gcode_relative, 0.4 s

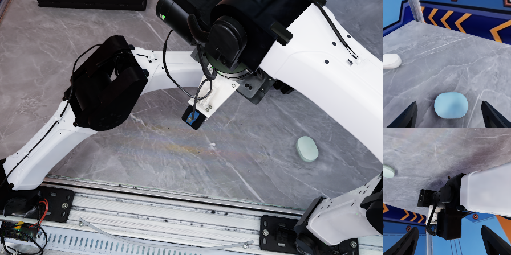R 227 -107 259, 50 -11 -86, 48 86 17, 80. L 393 -270 73, 45 -77 -45, -87 -49 -3, 79. Camera -99 -70 701, 42 5 -91, 13 -99 0

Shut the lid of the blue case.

T1 G91 G1 X31.2 Y-39.4 Z0.4 A0.4 B0.2 C-9.1 S80.3
T2 G91 G1 X18.0 Y33.7 Z21.1 A0.0 B0.1 C2.8 S80.4
